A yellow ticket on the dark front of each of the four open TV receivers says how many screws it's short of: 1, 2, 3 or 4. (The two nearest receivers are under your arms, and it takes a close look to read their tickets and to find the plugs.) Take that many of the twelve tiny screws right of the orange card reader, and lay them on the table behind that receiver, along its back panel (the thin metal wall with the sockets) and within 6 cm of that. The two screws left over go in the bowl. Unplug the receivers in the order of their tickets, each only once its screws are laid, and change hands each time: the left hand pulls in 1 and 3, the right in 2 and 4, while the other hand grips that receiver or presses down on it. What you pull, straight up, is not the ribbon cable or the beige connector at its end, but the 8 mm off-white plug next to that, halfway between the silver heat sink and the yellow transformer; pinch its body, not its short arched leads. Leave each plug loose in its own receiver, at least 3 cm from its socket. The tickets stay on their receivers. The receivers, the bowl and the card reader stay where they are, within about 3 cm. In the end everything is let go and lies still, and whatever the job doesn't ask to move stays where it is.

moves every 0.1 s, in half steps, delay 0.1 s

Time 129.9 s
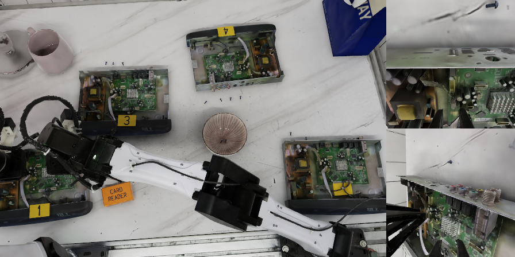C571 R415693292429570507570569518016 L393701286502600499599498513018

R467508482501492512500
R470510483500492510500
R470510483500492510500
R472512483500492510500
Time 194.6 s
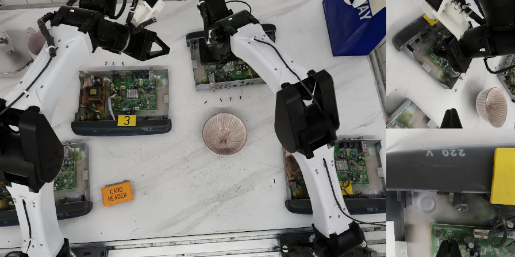C571 R512703370485595528598511515004 L485671356575564515559445441000

R496498505 L502508503
R496498505 L501508502
R496498505 L501504502
R496498505
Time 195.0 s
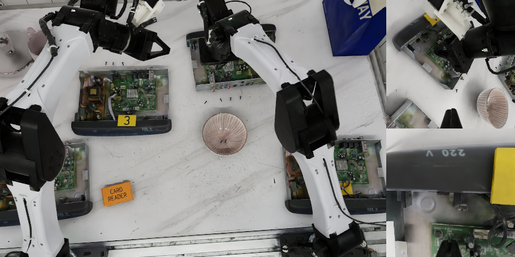C571 R512703370485595528598511515004 L485672357575564515559444442000

R496498505
R496498505503500500517
R496498505503500500517
R496498505503500500513
R502500496
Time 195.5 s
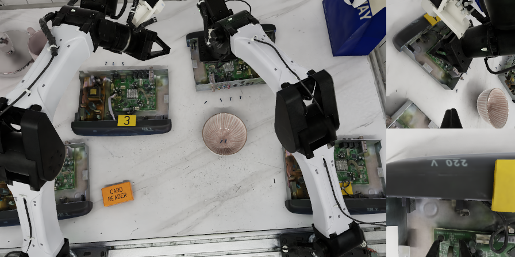C571 R511702372483594531598513515020 L485671357575564515559444441000

R506502491
R506504491
R506504491
R506504491
R504486492
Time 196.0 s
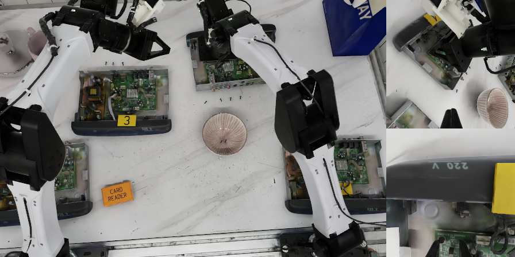C571 R511703371484594530598512515020 L485671357575564515559444441000

R504470495
R502442493
R502416496
R510406480
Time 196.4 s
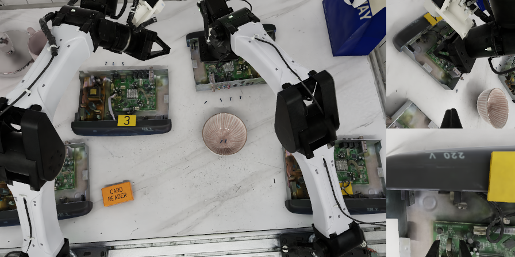C571 R512700370485595527598511514020 L485671357575564515559444441000

R518398467
R527400450
R530400443508500504500
R529412446509500506500
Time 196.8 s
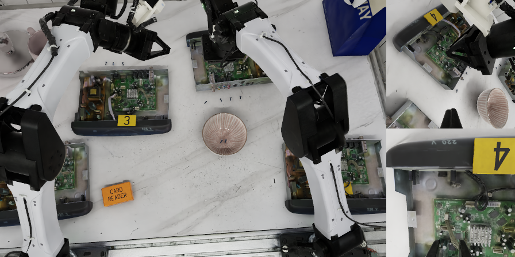C571 R516691362486596525598510514020 L485671357575564515559444441000

R522424456509498506500
R512438473512498506500
R507448482512498506500
R502456493512500506500
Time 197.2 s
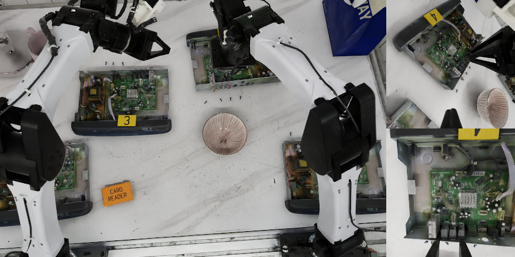C571 R520686355487596525598510514020 L485671357575564515559444441000

R500458500512500506500
R496458505512500506500
R498458507512500506500
R498458507512500506500
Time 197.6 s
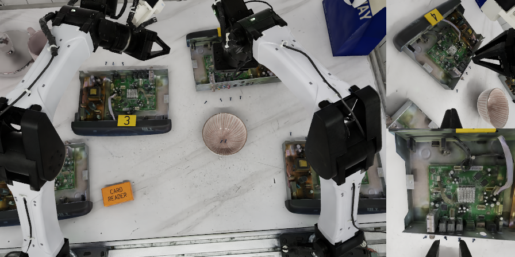C571 R521685354487596524598510514020 L485672357575564515559444441000

R498458507512500506500
R498458507512500506500
R496458508512500506500
R496462508509500506500
R496476505508498504500
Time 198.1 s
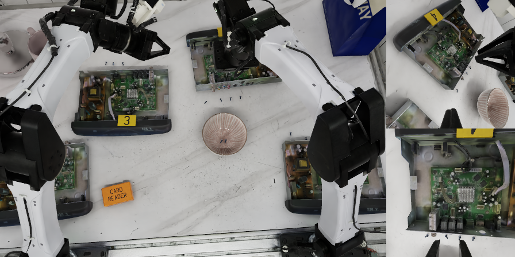C571 R520681354485595528598511515020 L485672357575564515559444441000

R498492504
hold
R500506500
R502506499
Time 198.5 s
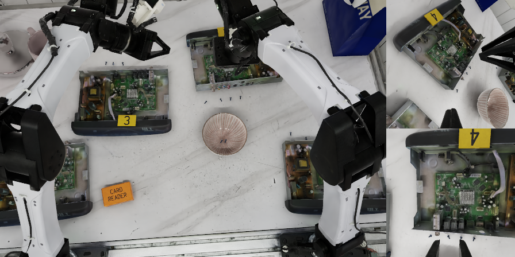C571 R520680355484594530598512515020 L485672357575564515559444441000

R500506497
R500506497
R499504498
hold
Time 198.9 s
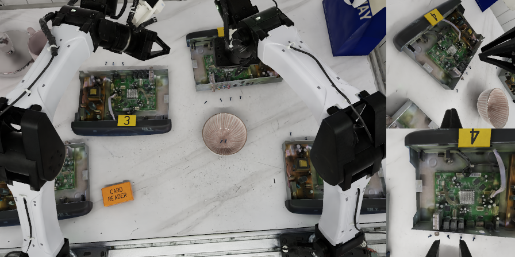C571 R520680355484594530598512515020 L485672357575564515559444441000

hold
hold
hold
hold
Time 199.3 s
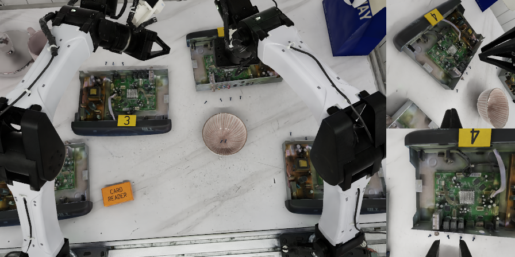C571 R520680355484594530598512515020 L485672357575564515559444441000

hold
hold
hold
hold
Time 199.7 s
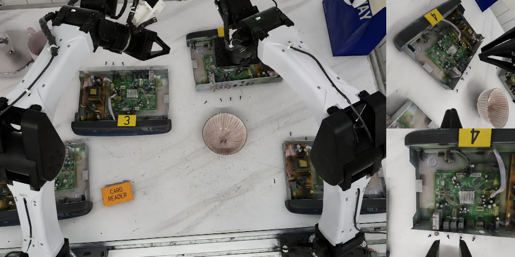C571 R520680355484594530598512515020 L485672357575564515559444441000

hold
hold
hold
hold
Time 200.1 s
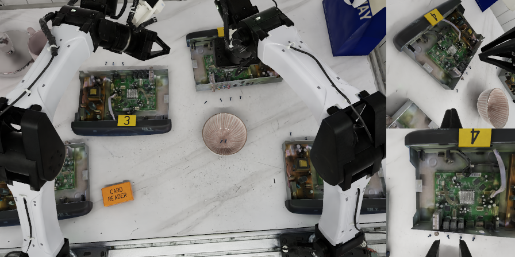C571 R520680355484594530598512515020 L485672357575564515559444441000

done
